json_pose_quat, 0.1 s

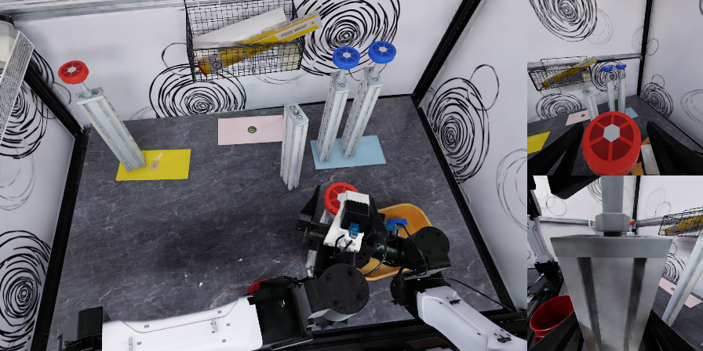R 251 -117 230, 31 95 3, 95 -31 2, 61. L 249 -124 375, 97 -26 -2, -26 -97 -4, 86. Camera 15 4 865, 50 1 -87, -1 -100 -1
{"right": {"position": [0.251, -0.117, 0.230], "rotation": [0.416, -0.559, -0.413, -0.587], "gripper": 0.061}, "left": {"position": [0.249, -0.124, 0.375], "rotation": [0.077, 0.705, -0.107, 0.697], "gripper": 0.086}}

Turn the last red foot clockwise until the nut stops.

{"right": {"position": [0.251, -0.117, 0.225], "rotation": [0.421, -0.563, -0.412, -0.579], "gripper": 0.039}, "left": {"position": [0.249, -0.111, 0.383], "rotation": [-0.006, 0.710, 0.002, 0.704], "gripper": 0.076}}
